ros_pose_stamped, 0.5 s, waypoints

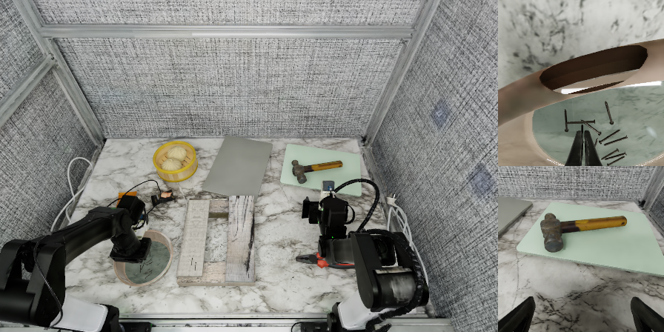R 386 -307 74, 90 -7 -42, -6 -100 5, 92. L 208 279 15, -3 0 -100, -6 -100 0, 0. Camera -131 -64 872, 64 0 -77, 0 -100 0
right_pose: {position: {x: 0.3856, y: -0.3071, z: 0.0742}, orientation: {x: 0.843, y: -0.013, z: 0.537, w: 0.036}}
right_gripper: {position: 0.0920}
left_pose: {position: {x: 0.2081, y: 0.2790, z: 0.0154}, orientation: {x: -0.999, y: 0.029, z: 0.016, w: 0.000}}
left_gripper: {position: 0.0003}

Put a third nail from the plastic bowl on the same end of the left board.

right_pose: {position: {x: 0.3856, y: -0.3071, z: 0.0743}, orientation: {x: 0.843, y: -0.013, z: 0.537, w: 0.036}}
left_pose: {position: {x: 0.2039, y: 0.2803, z: 0.0428}, orientation: {x: -1.000, y: 0.021, z: -0.003, w: 0.001}}
left_gripper: {position: 0.0000}
